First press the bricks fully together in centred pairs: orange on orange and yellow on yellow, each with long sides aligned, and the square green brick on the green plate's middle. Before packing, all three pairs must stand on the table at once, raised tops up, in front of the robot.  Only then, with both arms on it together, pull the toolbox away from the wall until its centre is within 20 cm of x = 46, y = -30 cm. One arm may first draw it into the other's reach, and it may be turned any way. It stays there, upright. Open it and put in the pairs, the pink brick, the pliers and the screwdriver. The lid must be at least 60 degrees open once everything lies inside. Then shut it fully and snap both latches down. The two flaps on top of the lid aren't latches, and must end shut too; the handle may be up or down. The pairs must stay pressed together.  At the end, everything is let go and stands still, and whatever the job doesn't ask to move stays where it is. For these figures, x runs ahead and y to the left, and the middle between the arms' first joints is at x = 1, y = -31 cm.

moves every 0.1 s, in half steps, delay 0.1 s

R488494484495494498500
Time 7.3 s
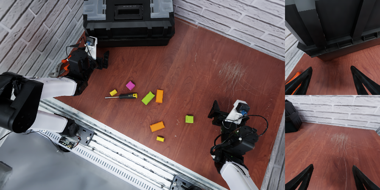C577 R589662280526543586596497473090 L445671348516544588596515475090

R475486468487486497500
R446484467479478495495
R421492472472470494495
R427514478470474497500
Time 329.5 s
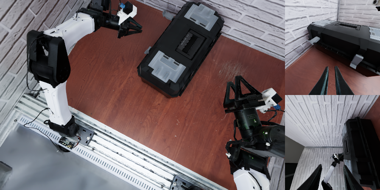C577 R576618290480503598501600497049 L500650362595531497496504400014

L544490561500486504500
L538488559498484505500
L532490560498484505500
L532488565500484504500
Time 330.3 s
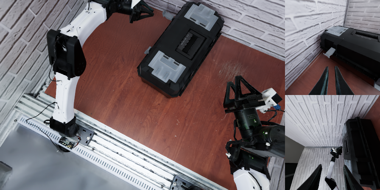C577 R576618290480503598501600497049 L512644377595531503502505400014

L512508525496488506500
L512508525499488507500
L514506524499488507500
L515504526500488504500
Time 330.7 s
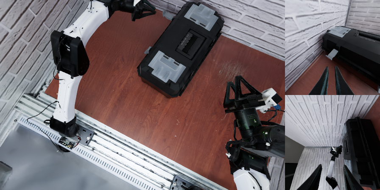C577 R576618290480503598501600497049 L514644379595532505504504400014

L515504526500488504500
L511506522500490504500
L506506521500490504500
L502508517500490504500
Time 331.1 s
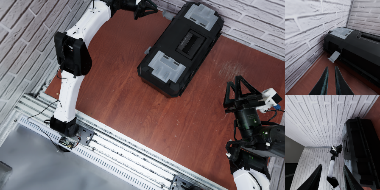C577 R576618290480503598501600497049 L516643380595532506505504400014

L501508515500492504500
L501508515502492504500
L501506515502492504500
L502506513502494504500
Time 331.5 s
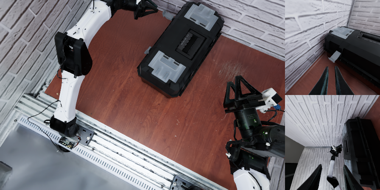C577 R576618290480503598501600497049 L516644381594533508507503400014

L503504510
L503500505
hold
hold
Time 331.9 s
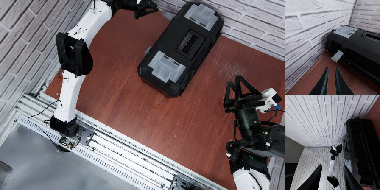C577 R576618290480503598501600497049 L516645382594534510509504400014

hold
hold
L511498495
L522498491
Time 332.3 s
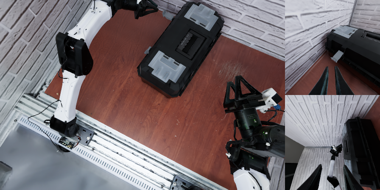C577 R576618290480503598501600497049 L516645382593534510509504400014

L540498482
L554498478
L552506483
L544514494
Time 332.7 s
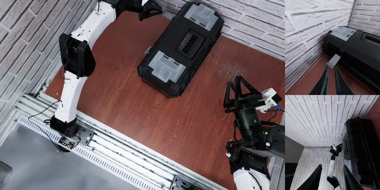C577 R576618290480503598501600497049 L524645378593535508507503400014

L525532510
L512546521
L506550521504496498500
L501552524505494497500
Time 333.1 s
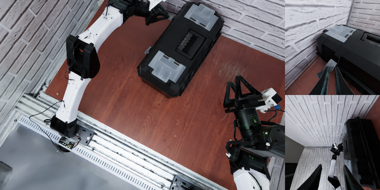C577 R576618290480503598501600497049 L529650376593535506506500400014

L504552521508494498500
L505554515508494498500
L511550508508496498500
L513550505506494499500
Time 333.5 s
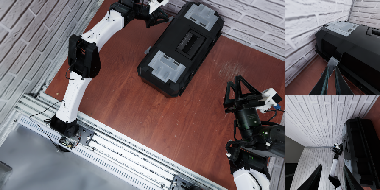C577 R576618290480503598501600497049 L529656377594534508507502400013

L519538497504496500500
L526524489
L526512489
L526514485
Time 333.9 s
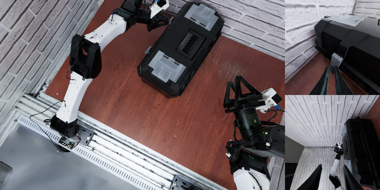C577 R576618290480503598501600497049 L530660378593535511510503401013

L522514482
L522512480
L500508482500506496500
L479504486500506491500
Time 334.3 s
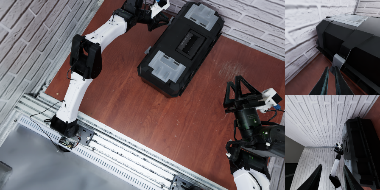C577 R576618290480503598501600497049 L531661378593535513512505401013

L464506509500506487500
L450510534497506486500
L459510534496506488500
L438488528499502494515
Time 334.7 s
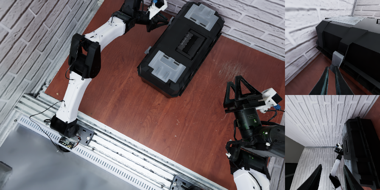C577 R576618290480503598501600497049 L528662380595529510509505401013

L422462510499502498515
L419436498499504507530
L420406495504506512522
L443398497510506506512
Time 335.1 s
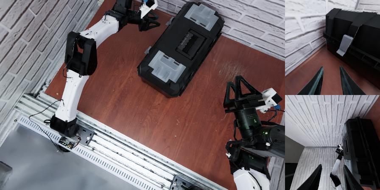C577 R576618290480503598501600497049 L517664383593534510511498401049

L466410495512506501500
L483436488510506497500
L491456487505506497500
L493458490507506496500
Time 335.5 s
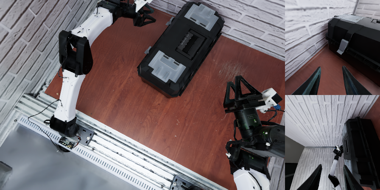C577 R576618290480503598501600497049 L514658383593536510511500401049

L494456492507504496500
L493454495509504496500
L495458498508502494500
L496474500504502496500
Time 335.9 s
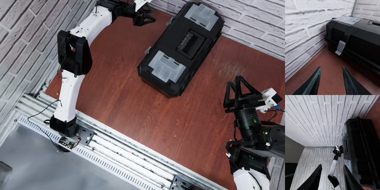C577 R576618290480503598501600497049 L514653382593535509508503400049

L495500503
L496518504
L496520504
L499520503
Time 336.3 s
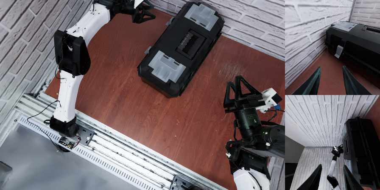C577 R576618290480503598501600497049 L513650382594533509508504400049

L501518502
L503514501
L501514502
L501514502
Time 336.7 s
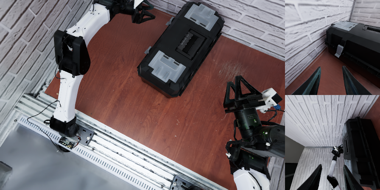C577 R576618290480503598501600497049 L513651382594533509508505400049

L501514502
L501514502
L501514502
L503512501
L503506501
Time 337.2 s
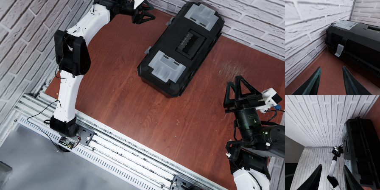C577 R576618290480503598501600497049 L513652382594534509508504400049

hold
L500496500
L500494500
L502494499
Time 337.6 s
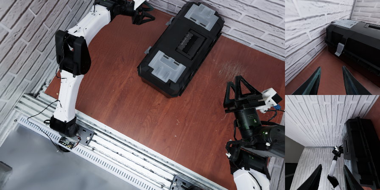C577 R576618290480503598501600497049 L513653382594534509508503400049

L500494500
L500496500
L500496500
L500496500
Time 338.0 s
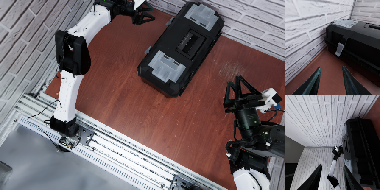C577 R576618290480503598501600497049 L513653382594534509508503400049

L500496500
L500496500
L500496500
L500496500
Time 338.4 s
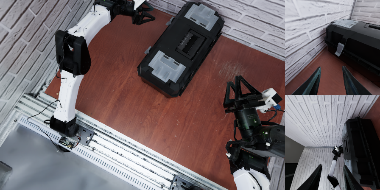C577 R576618290480503598501600497049 L513653382594534509508503400049

L500496500
hold
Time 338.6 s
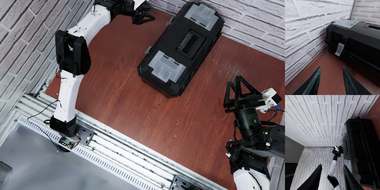C577 R576618290480503598501600497049 L513653382594534509508503400049

done
